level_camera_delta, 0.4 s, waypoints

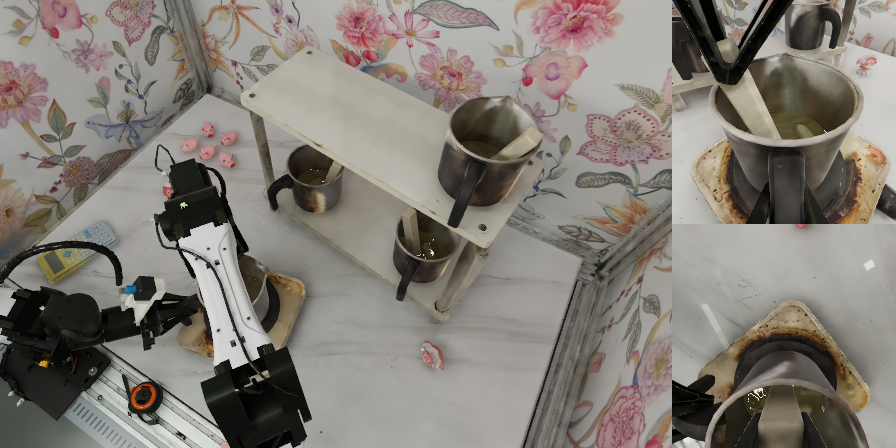R -216 697 377, -18 96 23, 84 3 54, 23. L -270 754 312, 88 30 37, 39 1 -92, 18. Camera 880, 0 84 55, 100 0 0

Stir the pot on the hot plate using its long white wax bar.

R504514500496501496515 L501500498500502500482
